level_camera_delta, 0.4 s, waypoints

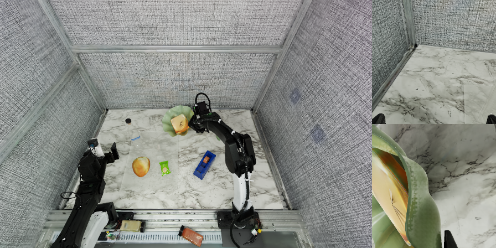R 42 770 615, -34 83 45, 81 50 -31, 10. L -413 694 421, -20 22 95, 98 0 21, 93. Camera 885, 0 77 64, 100 0 0

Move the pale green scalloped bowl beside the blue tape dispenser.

R493480491521462468490 L500502501499500500501
